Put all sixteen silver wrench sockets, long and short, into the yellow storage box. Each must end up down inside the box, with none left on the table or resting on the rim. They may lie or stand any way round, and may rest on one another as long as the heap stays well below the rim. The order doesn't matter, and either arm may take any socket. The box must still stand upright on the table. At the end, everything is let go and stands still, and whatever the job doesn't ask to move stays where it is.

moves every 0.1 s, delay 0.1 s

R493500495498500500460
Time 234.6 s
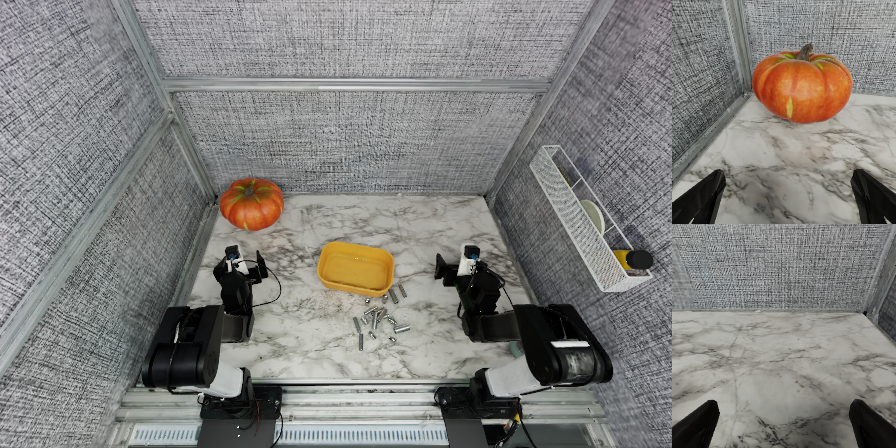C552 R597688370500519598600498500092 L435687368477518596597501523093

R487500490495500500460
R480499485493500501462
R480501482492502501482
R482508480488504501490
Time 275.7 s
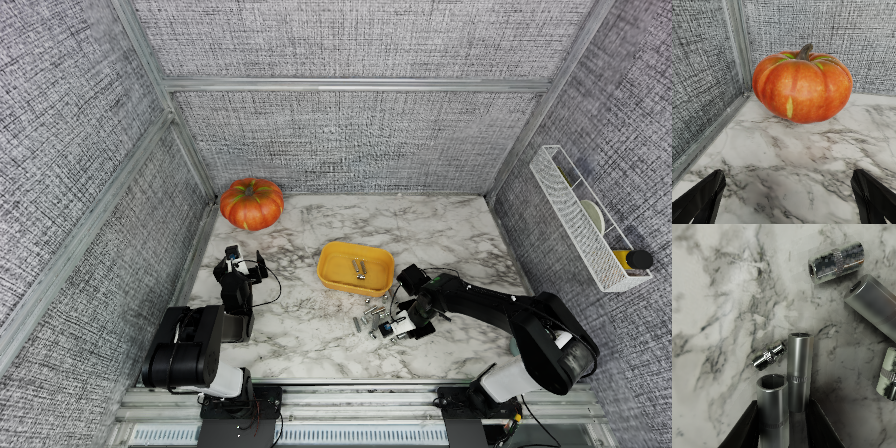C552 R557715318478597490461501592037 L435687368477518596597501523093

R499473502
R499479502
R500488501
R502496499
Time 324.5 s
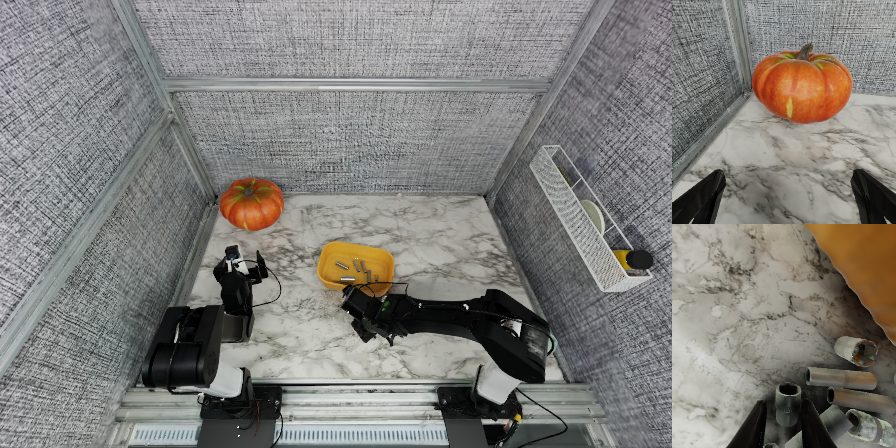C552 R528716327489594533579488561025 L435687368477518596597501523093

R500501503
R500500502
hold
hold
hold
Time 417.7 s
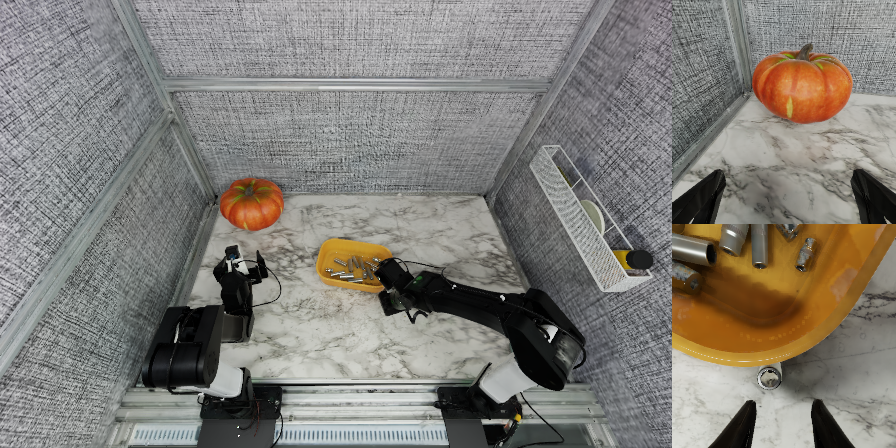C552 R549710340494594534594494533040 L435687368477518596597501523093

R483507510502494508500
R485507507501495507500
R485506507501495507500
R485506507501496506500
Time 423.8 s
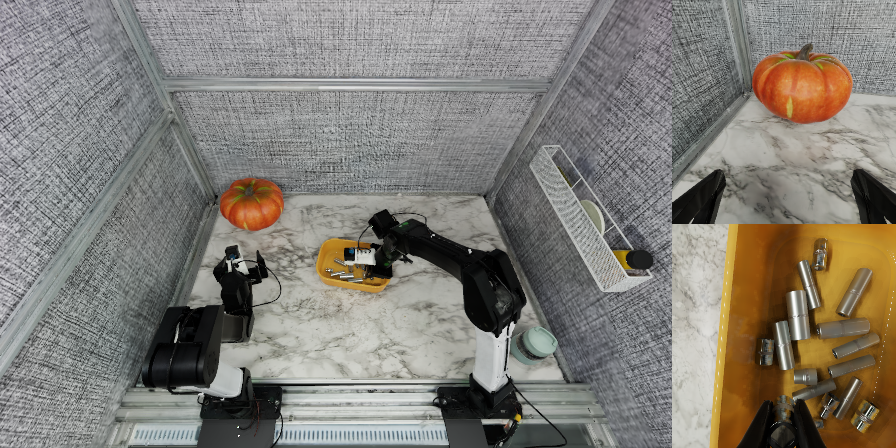C552 R531703360464593503502498600017 L435687368477518596597501523093

R494513495497489503490
R496512494497493503490
R496511495497495504490
R496513495496496503490
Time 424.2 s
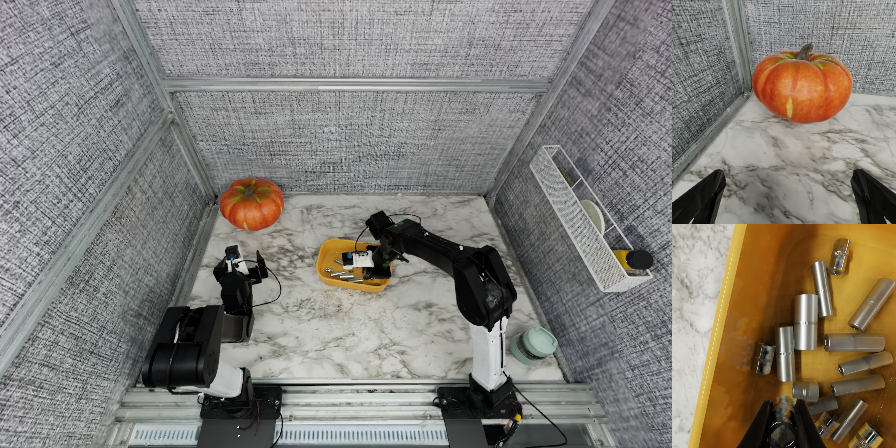C552 R530706360465594499492498600017 L435687368477518596597501523093

R496515494496497503490
R497517494495497503490
R497515493495498503490
R498512492495498503490
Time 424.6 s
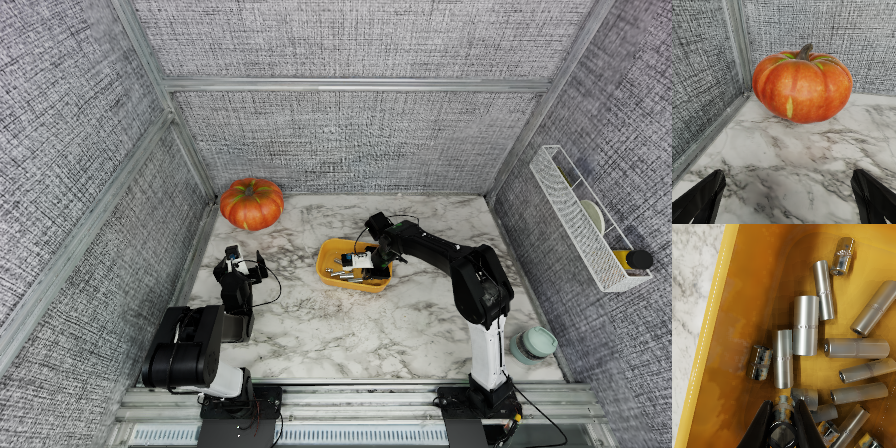C552 R529708361464593499490497599017 L435687368477518596597501523093

R499510492495498502490
R499508492495498502490
R499508491495499502490
R499508492495499502490
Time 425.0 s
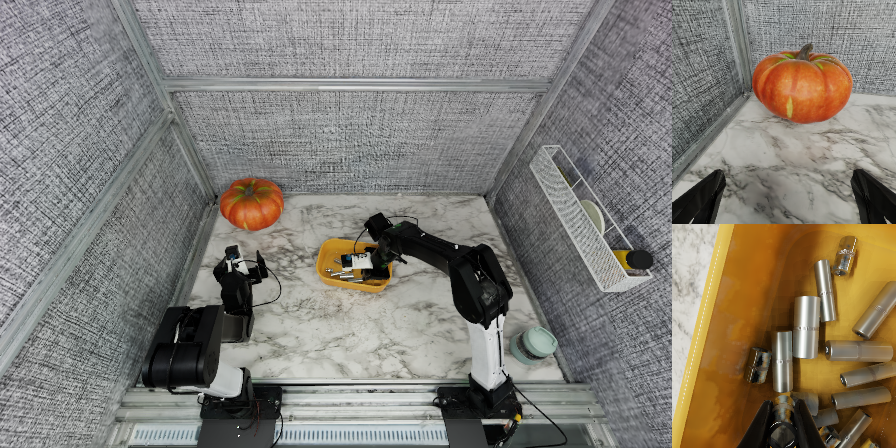C552 R529709361464593498489498599017 L435687368477518596597501523093

R500507493496499502490
R500505495497499502490
R500502497
R500501498
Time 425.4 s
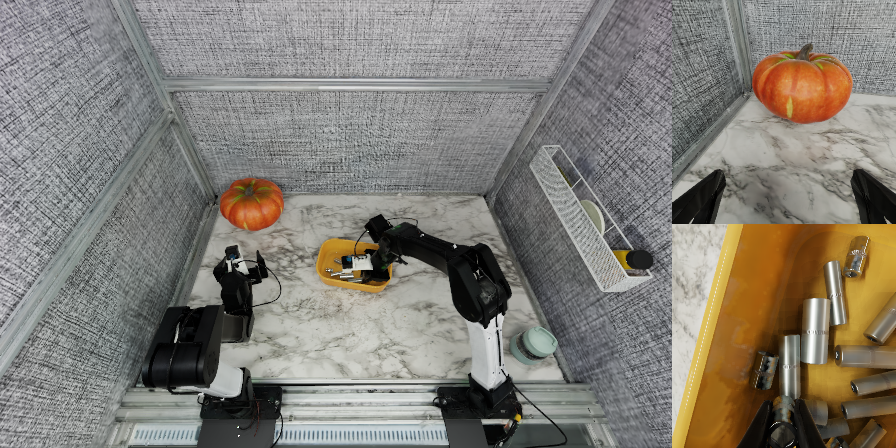C552 R529711360462592495488500599017 L435687368477518596597501523093

R500501498
R501501499
R501501499
R501501499
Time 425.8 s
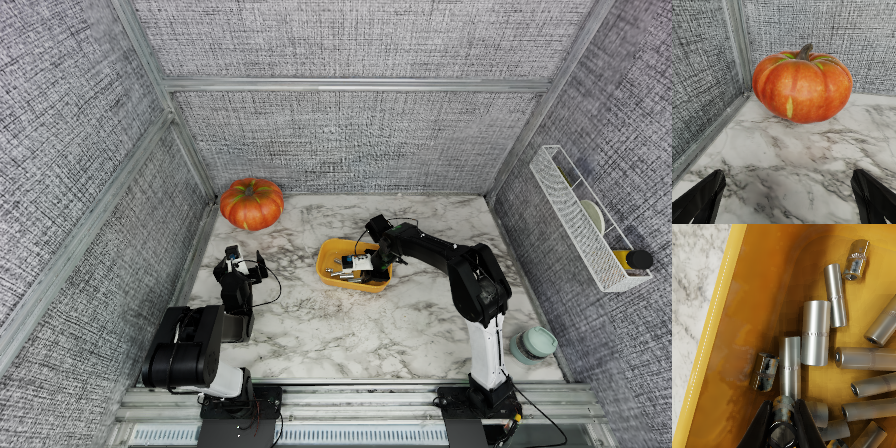C552 R529711360461592495488500599017 L435687368477518596597501523093

R501501499
R501501499
R501501499
R501501499
R501501499
R502493502500500499515
R504485504500500499515
R508469505500500499513
R510452508
R518439503
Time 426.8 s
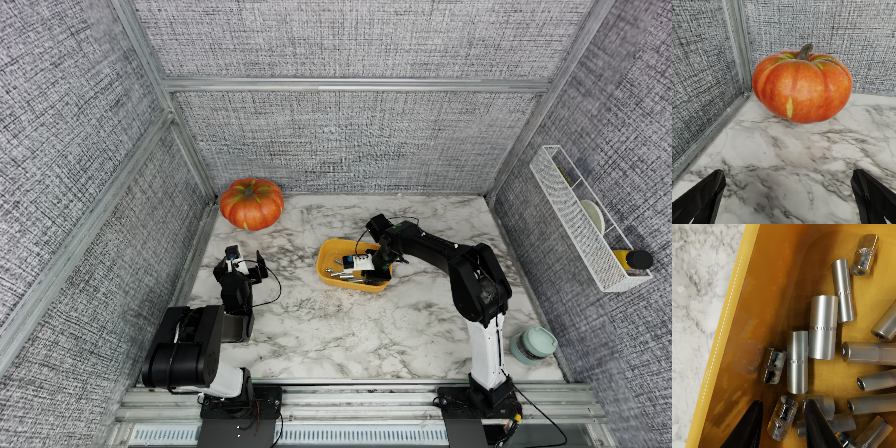C552 R530709359462592493488503599030 L435687368477518596597501523093

R526431493
R532431482
R533434477503500502500
R533448473503500501500
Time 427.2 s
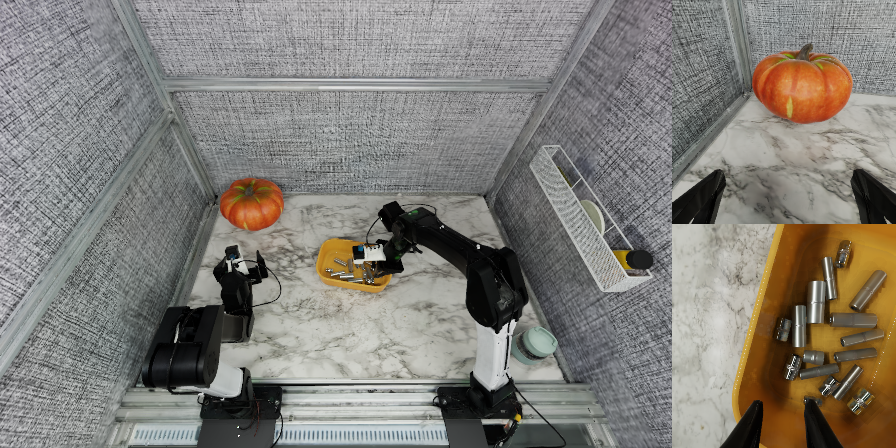C552 R538694358463593493489502599030 L435687368477518596597501523093

R533462469
R524476475
R521481479
R518483481
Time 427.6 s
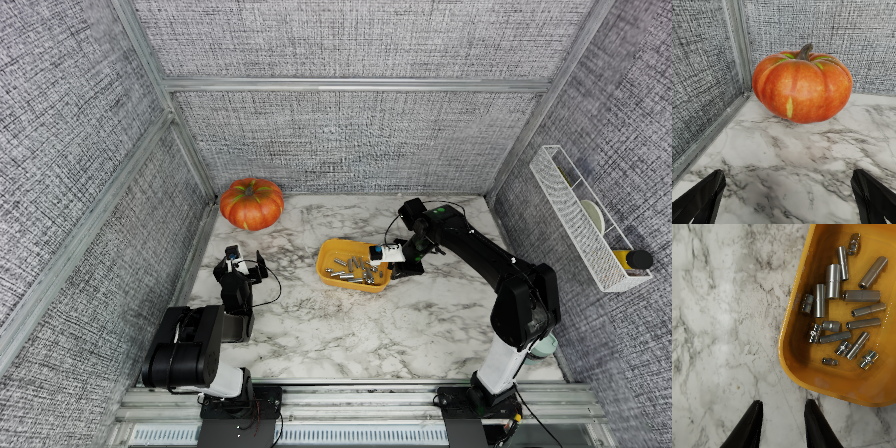C552 R547685350463593494489502599030 L435687368477518596597501523093

R519483480
R515481485503499502500
R512482488504499503500
R509485490503499503500
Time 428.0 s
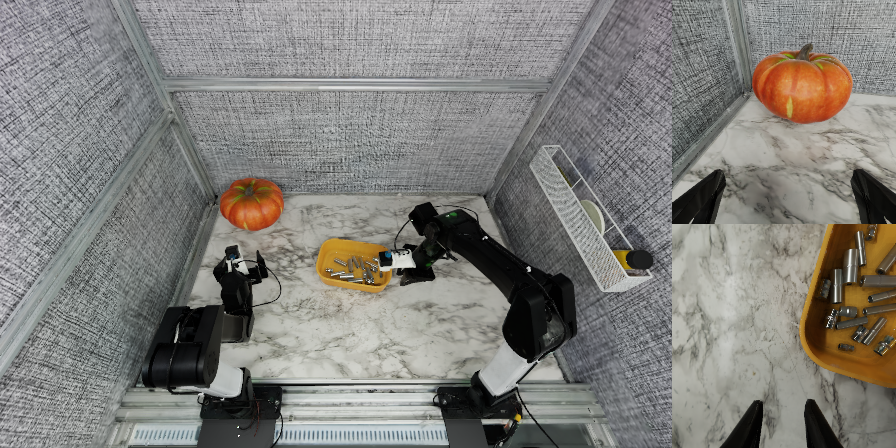C552 R553683345464593493489503599030 L435687368477518596597501523093

R508487490502499502500
R506486492503499503500
R506486492503500503500
R507485492503500503500
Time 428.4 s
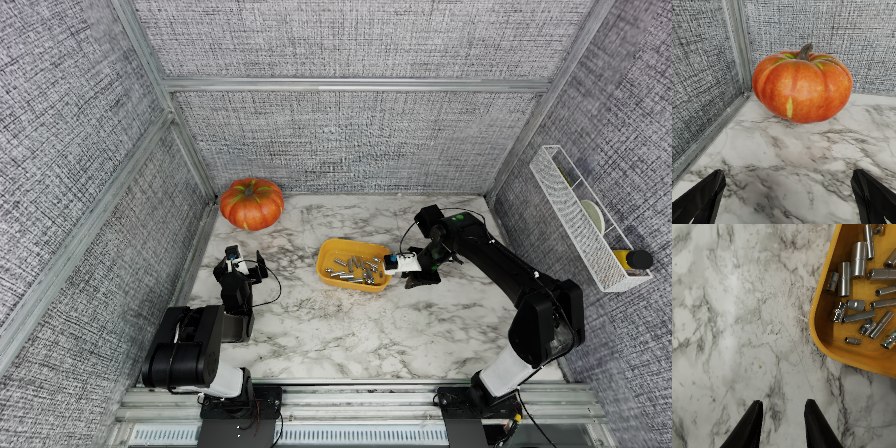C552 R556683342464593493488503599030 L435687368477518596597501523093

R506485493503500503500
R504486494502500503500
R502487495502500502500
R500487496502500502500
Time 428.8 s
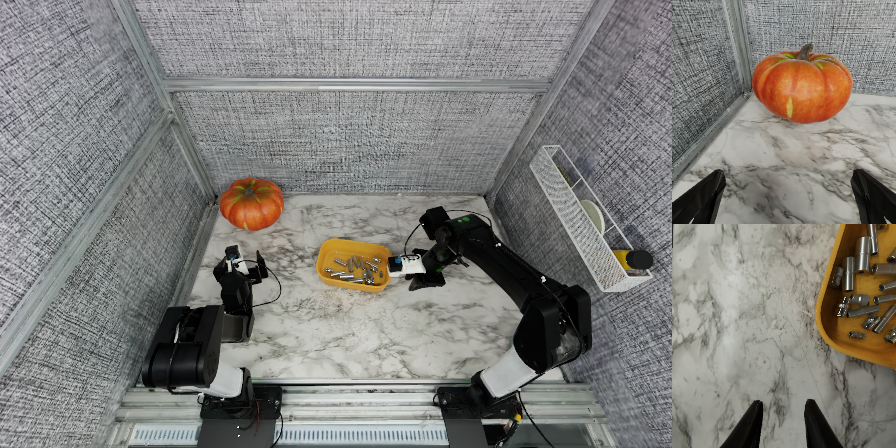C552 R558683341464593493488503599030 L435687368477518596597501523093

R499487497502500503500
R499487497502500503500
R499487497503500503500
R499488498502500502500
